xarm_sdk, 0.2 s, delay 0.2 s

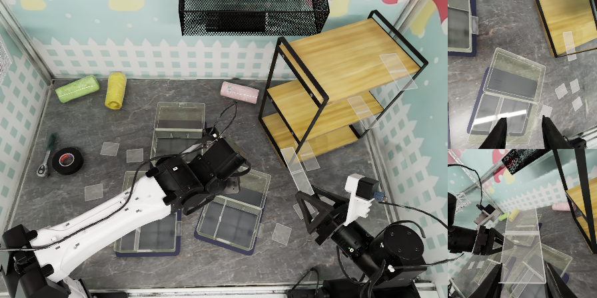R 199 -207 284, 81 56 -16, 42 -76 -50, 44. L 274 -43 198, 42 -35 -84, -3 -93 37, 39. Camera -5 -3 863, 47 -5 -88, -2 -100 4
right.set_servo_cartesian([199.0, -206.5, 284.0, -108.1, -58.4, -39.9])
right.set_gripper_position(397)
left.set_servo_cartesian([273.6, -42.7, 198.2, 156.0, -23.5, 8.4])
left.set_gripper_position(355)

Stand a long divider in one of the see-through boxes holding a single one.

right.set_servo_cartesian([248.4, -169.7, 275.9, -96.2, -50.4, -55.2])
right.set_gripper_position(0)
left.set_servo_cartesian([296.7, -48.8, 280.3, 138.7, -23.8, 22.7])
left.set_gripper_position(364)
